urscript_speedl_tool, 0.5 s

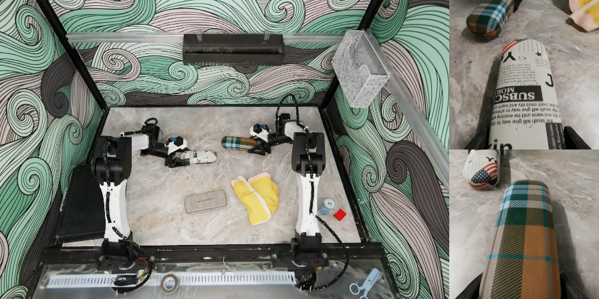R 125 920 649, -88 48 5, 7 3 100, 64. L -164 915 578, 87 49 4, 5 -1 -100, 63. Camera 933, 0 83 56, 100 -1 0

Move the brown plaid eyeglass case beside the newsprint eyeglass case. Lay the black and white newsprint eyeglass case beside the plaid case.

speedl(in_tool([0.000, 0.001, 0.000, 0.00, 0.01, 0.01]), a=5) # right
rq_move(86) # right
speedl(in_tool([-0.001, -0.001, 0.001, 0.00, 0.00, 0.00]), a=5) # left
rq_move(86) # left
